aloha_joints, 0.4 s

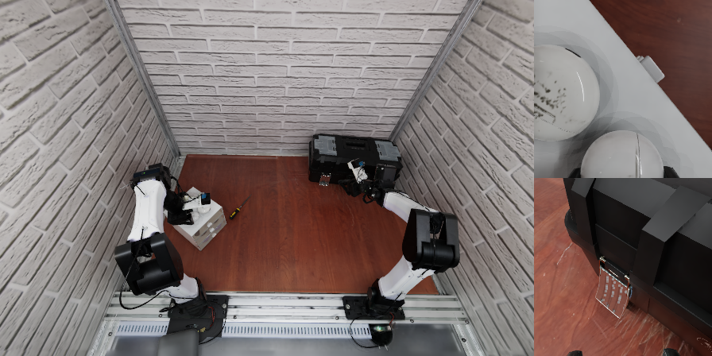R joints -8 98 61 0 -36 -24, 468 -275 139, 71 48 -52, 55 -83 -2, 43. L joints 21 87 81 -83 14 96, 261 354 170, 8 -24 -97, -97 -24 -2, 40. Camera -121 81 877, 63 -1 -78, 0 -100 2
[0.358, 1.524, 1.410, -1.455, 0.250, 1.677, 0.46, -0.140, 1.717, 1.063, -0.004, -0.629, -0.411, 0.49]

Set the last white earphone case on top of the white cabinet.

[0.358, 1.529, 1.398, -1.468, 0.239, 1.674, 0.00, -0.140, 1.717, 1.063, -0.004, -0.629, -0.411, 0.50]
